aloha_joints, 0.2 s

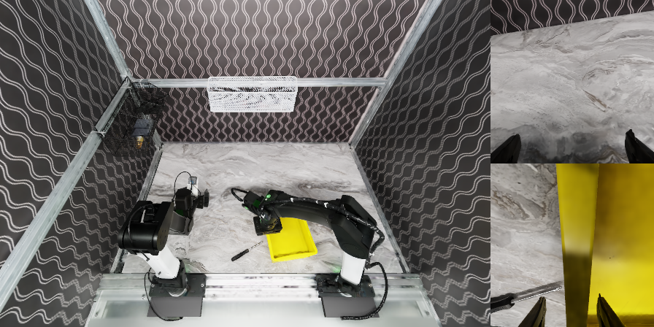R joints 56 108 75 -57 0 47, 189 -25 56, 0 0 -100, 15 -99 0, 46. L joints -3 96 19 51 -2 6, 380 290 65, 90 -1 -44, -7 -99 -10, 93. Camera -122 57 889, 63 0 -78, 0 -100 0
[-0.059, 1.678, 0.333, 0.896, -0.026, 0.103, 1.00, 0.984, 1.891, 1.302, -0.994, 0.004, 0.823, 0.49]

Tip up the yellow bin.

[-0.059, 1.678, 0.333, 0.896, -0.026, 0.103, 1.00, 0.984, 1.891, 1.278, -0.973, 0.005, 0.824, 0.48]
